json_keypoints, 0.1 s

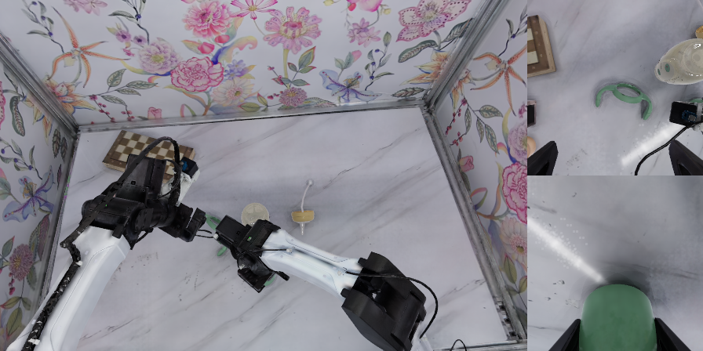R 250 7 31, 0 -1 -100, 72 -70 1, 57. L 361 171 193, 38 -26 -89, -56 -83 0, 92. Camera 50 2 902, 47 -2 -88, -8 -100 -2
{"right": {"points": [249.6, 8.8, 151.4, 222.2, 34.2, 31.0, 277.7, -19.7, 31.9]}, "left": {"points": [315.2, 201.5, 300.1, 329.0, 124.4, 193.2, 392.3, 217.2, 193.5]}}

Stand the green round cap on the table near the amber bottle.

{"right": {"points": [247.0, 8.1, 145.0, 219.7, 32.2, 24.8, 272.6, -19.8, 25.3]}, "left": {"points": [315.1, 201.4, 300.0, 328.6, 124.2, 192.9, 392.6, 217.5, 193.5]}}
